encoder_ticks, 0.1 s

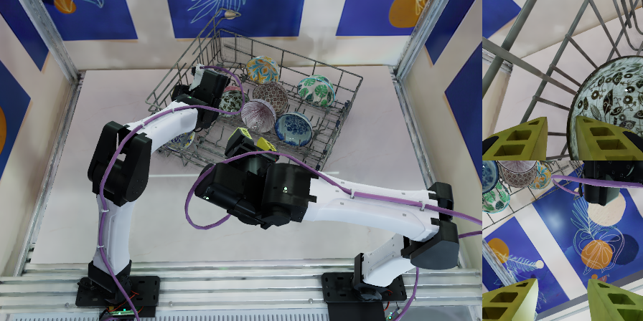R joints 79 86 87 -57 71 -92, 225 -29 355, 96 -2 -27, 17 82 54, 35. L joints -29 122 93 -18 -50 3, 526 162 154, 75 46 -47, 12 -80 -59, 19. Camera -179 -4 938, 52 0 -86, -2 -100 -1
2941,3022,3043,1404,2860,1003,35,1719,3436,3108,1840,1478,2081,19

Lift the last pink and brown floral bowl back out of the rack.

2941,3022,3043,1404,2860,1003,36,1725,3444,3097,1864,1495,2095,13
